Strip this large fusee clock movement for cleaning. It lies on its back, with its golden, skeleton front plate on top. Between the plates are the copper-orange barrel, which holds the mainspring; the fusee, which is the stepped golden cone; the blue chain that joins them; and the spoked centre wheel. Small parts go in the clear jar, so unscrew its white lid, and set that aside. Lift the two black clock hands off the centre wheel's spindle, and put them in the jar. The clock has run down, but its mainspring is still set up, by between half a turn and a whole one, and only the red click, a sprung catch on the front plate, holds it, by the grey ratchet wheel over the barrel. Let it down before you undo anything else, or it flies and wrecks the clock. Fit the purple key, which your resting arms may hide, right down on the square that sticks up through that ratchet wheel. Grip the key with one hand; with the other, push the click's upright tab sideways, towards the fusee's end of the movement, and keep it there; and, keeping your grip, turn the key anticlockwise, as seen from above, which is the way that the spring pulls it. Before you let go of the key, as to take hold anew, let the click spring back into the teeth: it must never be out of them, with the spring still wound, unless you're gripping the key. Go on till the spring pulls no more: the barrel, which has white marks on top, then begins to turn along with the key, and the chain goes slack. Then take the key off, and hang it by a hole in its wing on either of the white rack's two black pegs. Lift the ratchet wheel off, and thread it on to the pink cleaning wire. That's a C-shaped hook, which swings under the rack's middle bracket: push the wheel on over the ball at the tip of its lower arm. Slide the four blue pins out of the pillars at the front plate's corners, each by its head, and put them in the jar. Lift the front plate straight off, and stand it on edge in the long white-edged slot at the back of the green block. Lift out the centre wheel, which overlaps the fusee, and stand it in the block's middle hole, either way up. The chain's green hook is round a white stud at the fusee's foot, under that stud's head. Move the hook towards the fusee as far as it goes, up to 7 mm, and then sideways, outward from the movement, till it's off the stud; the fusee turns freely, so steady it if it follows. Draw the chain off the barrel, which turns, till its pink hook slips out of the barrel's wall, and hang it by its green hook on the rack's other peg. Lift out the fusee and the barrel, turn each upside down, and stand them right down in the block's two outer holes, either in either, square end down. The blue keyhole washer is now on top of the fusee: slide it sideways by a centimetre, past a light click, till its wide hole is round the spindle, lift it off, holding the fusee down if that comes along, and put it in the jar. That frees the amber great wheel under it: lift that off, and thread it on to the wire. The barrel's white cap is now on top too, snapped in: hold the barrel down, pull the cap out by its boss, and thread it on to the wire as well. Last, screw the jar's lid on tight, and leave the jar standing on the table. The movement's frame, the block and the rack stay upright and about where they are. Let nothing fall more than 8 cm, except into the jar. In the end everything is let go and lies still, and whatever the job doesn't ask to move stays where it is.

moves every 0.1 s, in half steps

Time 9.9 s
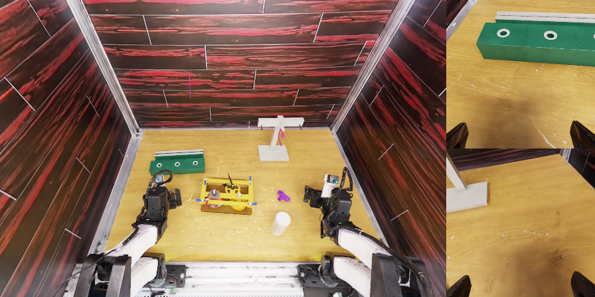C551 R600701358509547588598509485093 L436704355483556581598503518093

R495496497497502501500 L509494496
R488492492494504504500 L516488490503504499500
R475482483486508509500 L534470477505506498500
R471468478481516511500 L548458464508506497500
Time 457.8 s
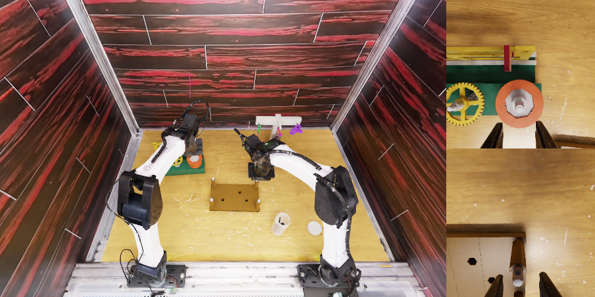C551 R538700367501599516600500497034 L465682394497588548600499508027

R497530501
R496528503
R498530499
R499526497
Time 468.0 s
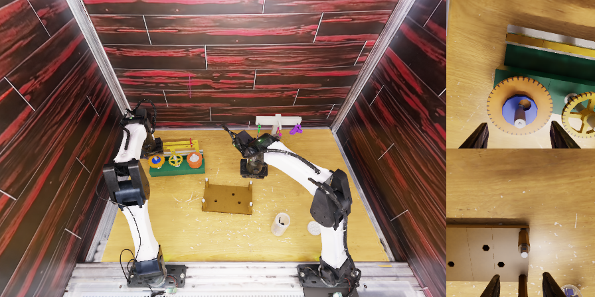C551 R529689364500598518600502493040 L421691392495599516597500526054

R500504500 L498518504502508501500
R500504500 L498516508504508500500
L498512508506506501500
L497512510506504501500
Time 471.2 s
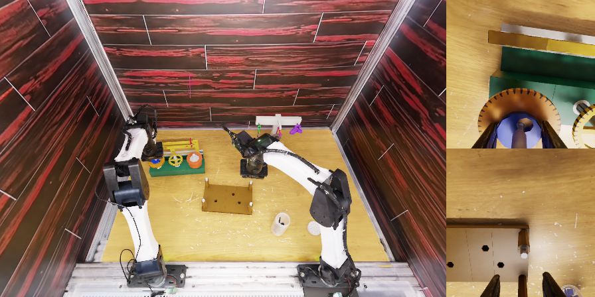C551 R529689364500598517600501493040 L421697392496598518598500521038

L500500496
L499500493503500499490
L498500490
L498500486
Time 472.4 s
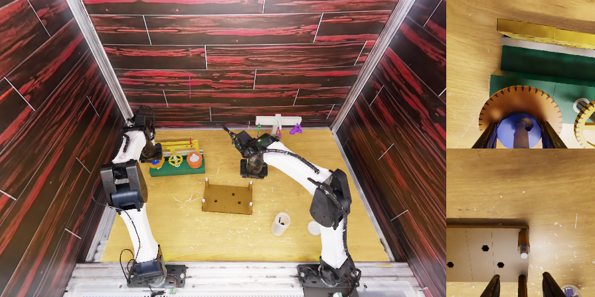C551 R529689364500598517600501493040 L420697391498598522598497522038

L498500490
L500498496
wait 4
L502496501
L502492501504500502490
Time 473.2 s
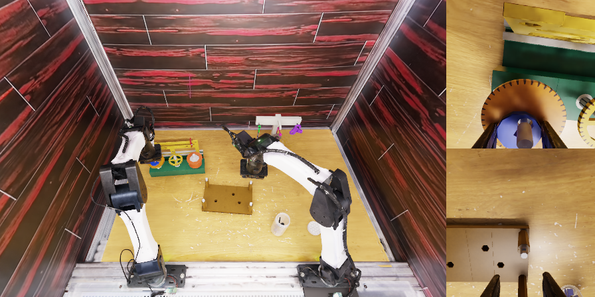C551 R529689364500598517600501493040 L420697389498598520598498522038

L501488503
L503484504
L505480507504500502490
L505476507501500503490
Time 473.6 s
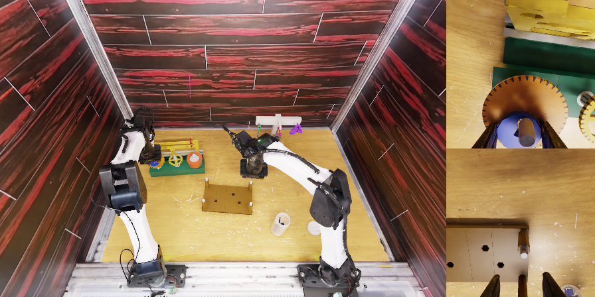C551 R529689364500598517600501493040 L420697389498598520598498522038

L502470510499500502490
L500472509
L501478512
L500492513
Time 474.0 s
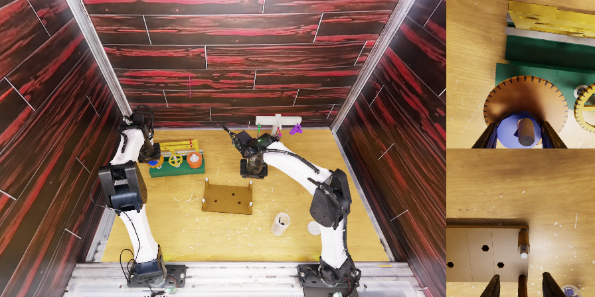C551 R529689364500598517600501493040 L420694387497598517598499522038

L501496516
L502496519
L502496519
L502496519
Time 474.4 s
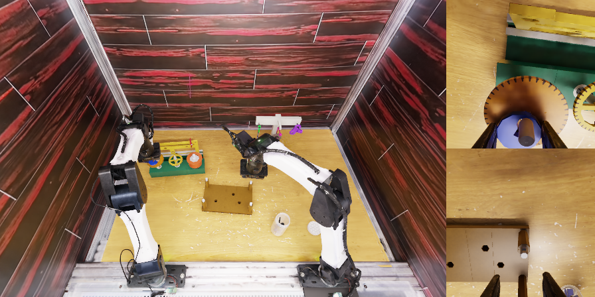C551 R529689364500598517600501493040 L420693388497598518598499522038

L501500516
L502508510
L504508506
L503504504
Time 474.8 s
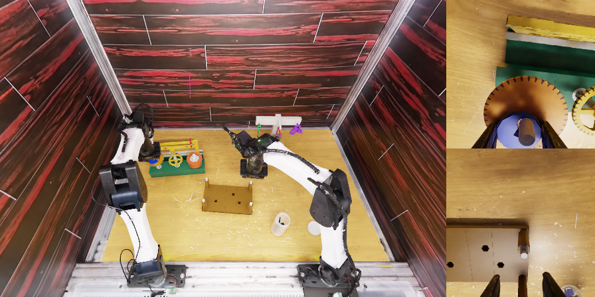C551 R529689364500598517600501493040 L420693389497598518598499522038

L503500504
L500498504
hold
hold
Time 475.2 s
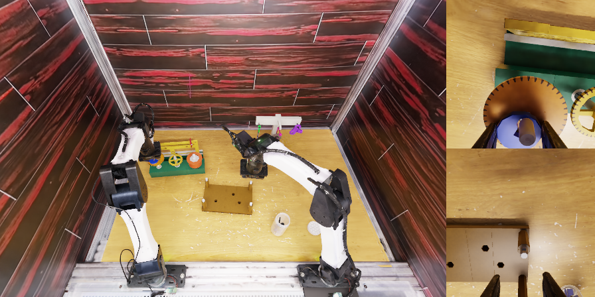C551 R529689364500598517600501493040 L420693389497598519598499521038

hold
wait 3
L501502498
L499504497
L500506500497500501490
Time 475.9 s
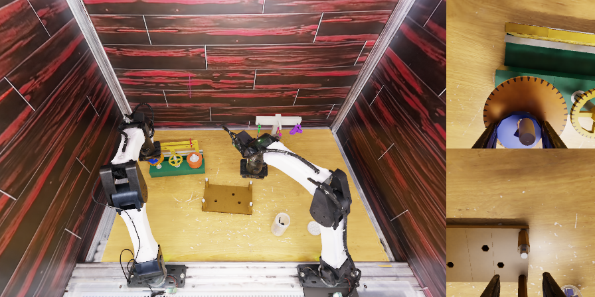C551 R529689364500598517600501493040 L420693390497598519598499522038

L501508498
L502510501495500502490
L502510501492500503490
L501508503492500503490
L501504503493500501490
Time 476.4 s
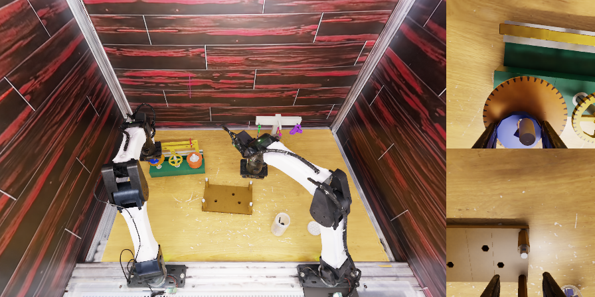C551 R529689364500598517600501493040 L420694390496599517598500522038

hold
hold
hold
hold
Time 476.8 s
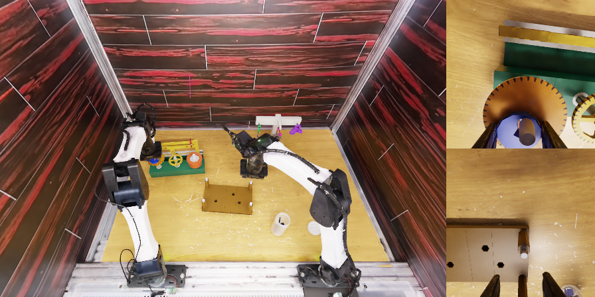C551 R529689364500598517600501493040 L420694390496599516598500522038

hold
hold
L501500503497500501490
L502498505
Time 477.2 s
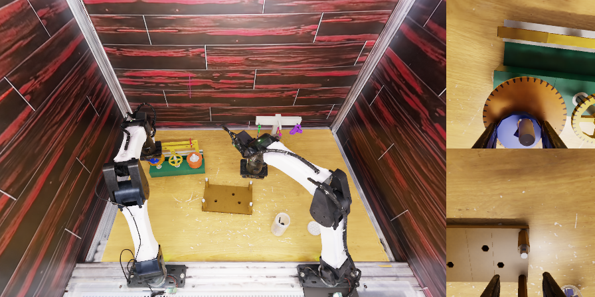C551 R529689364500598517600501493040 L420694391496599515598501522038

L502500505
L500504500496500503490
L500506500
L500506500
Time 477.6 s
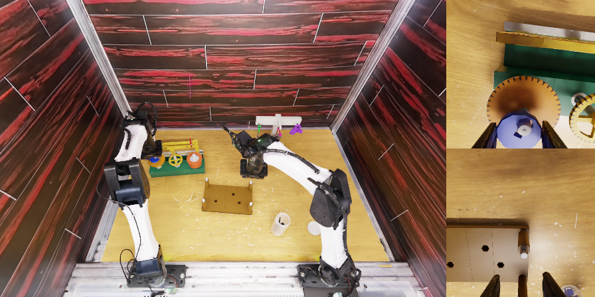C551 R529689364500598517600501493040 L420694391495599514598502521038

L500504500
L500502500
L498500499501500498490
L496496495503498499490
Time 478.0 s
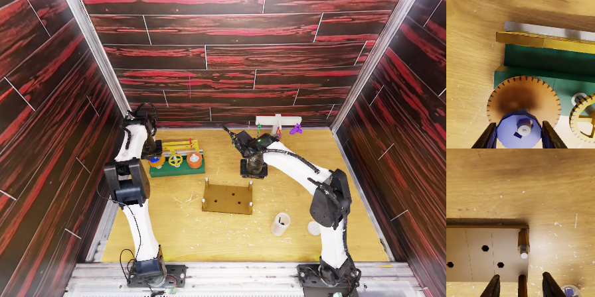C551 R529689364500598517600501493040 L420694391495599514598502521039

L495494493505500498490
L494492490508500497490
L494490490509500496490
L496478491511500497490
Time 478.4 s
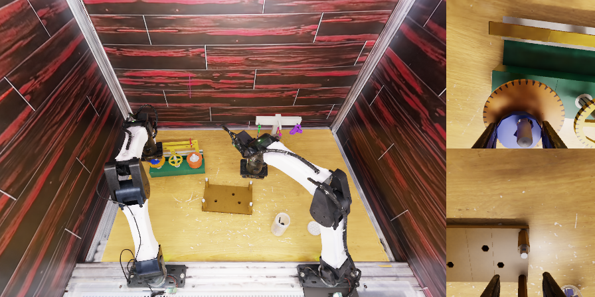C551 R529689364500598517600501493040 L421696390495599513598502521039

L496472494513500497490
L495472493510500498490
L496476491508500497490
L495480493506500496490
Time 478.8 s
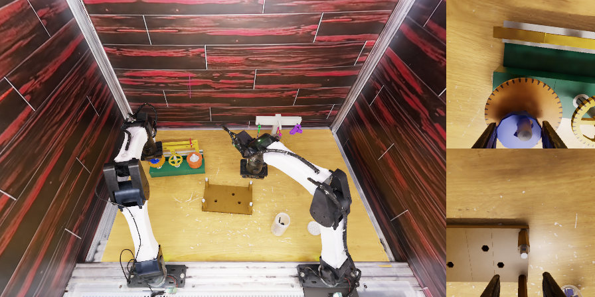C551 R529689364500598517600501493040 L421695391495599516598502522039

L496480491506500496490
L495482493
L498488495
L501496498
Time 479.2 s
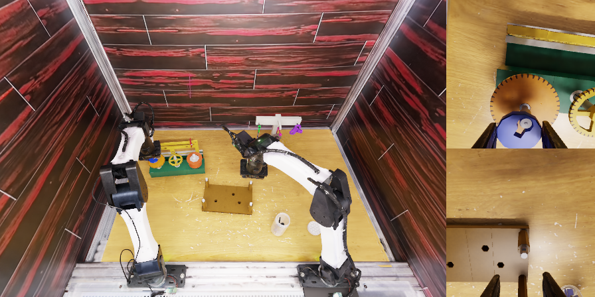C551 R529689364500598517600501493040 L420692390496598519597500522039

L501504498
L501506498
L498506499
L498504499
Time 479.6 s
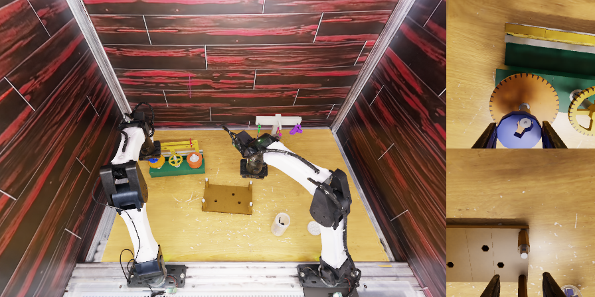C551 R529689364500598517600501493040 L420692390496598519598500522039

L500504500
L500504500
L500504500
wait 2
R510498498 L500502500
R520496497503502499500 L500500500
R547488492505506498500 L500492500
R572478487508508497500 L498486499
R586456490515510501500 L503476499
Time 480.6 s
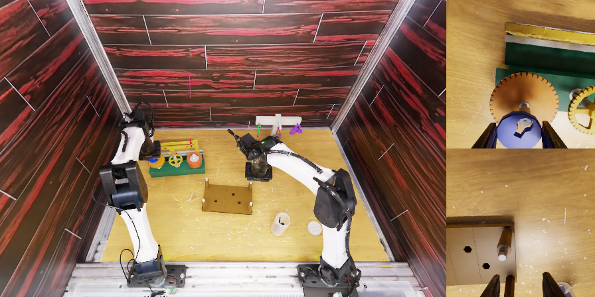C551 R537692362504599514599498489040 L420691390496598519598500522039

R590442495521508502500 L505468498
R583446495521506502500 L508468497
R581456495521504499500 L522468489497498496490
R582464493519504498500 L534468482497498492490
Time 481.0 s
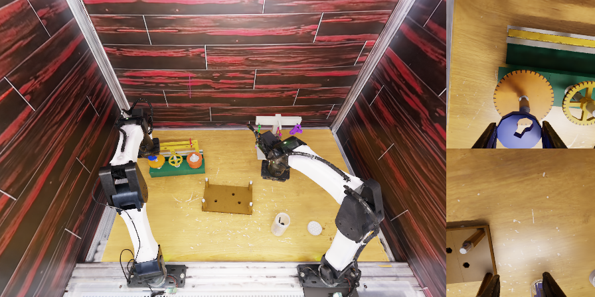C551 R551686360504598521599499483040 L420687389496598519598499522038

R582466493517504497500 L541466476498496490490
R584462494519504498500 L565462470501492485490
R584460494520504497500 L584456464505490482490
R583462491518504496500 L592458457504490479490
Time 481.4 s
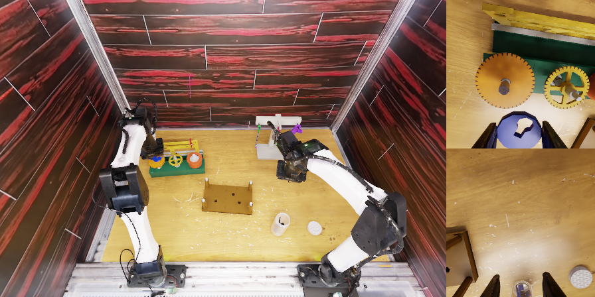C551 R565682359506596526597500478040 L428684385502598519597494524038

R581464492518504496500 L593464453500488478490
R581466492518504496500 L591472454498486477490
R581468490518502496500 L592478453497484476490
R555474494513500496500 L568482463497488480490
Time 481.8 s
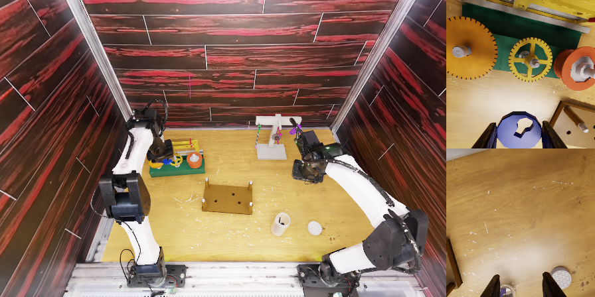C551 R578678357509595531596500472040 L441681379511598518595484528039

R555474494513498496500 L569478466497488480490
R559474494513500496500 L573478463497486480490
R575472489515502497500 L589480453494486477490
R554472492514500498500 L572480460496490482490
